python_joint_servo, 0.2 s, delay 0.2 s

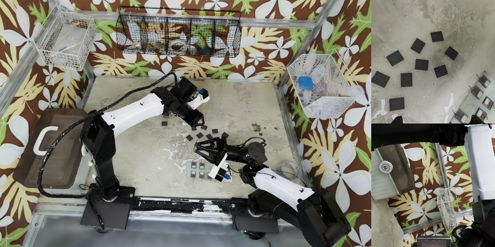R joints 34 57 13 61 -53 -61, 136 -42 273, 0 99 16, 26 -15 95, 22. L joints -43 103 90 -45 17 -3, 305 -36 192, 17 -55 -82, -72 -64 27, 54. Camera -169 -16 926, 52 3 -85, 9 -100 2
right.servo_j([0.598, 1.001, 0.229, 1.073, -0.932, -1.072])
right.gripper.move(0.022)
left.servo_j([-0.751, 1.792, 1.563, -0.777, 0.291, -0.055])
left.gripper.move(0.054)

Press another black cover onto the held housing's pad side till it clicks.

right.gripper.move(0.009)
left.servo_j([-0.795, 2.174, 1.817, -1.058, -0.007, -0.037])
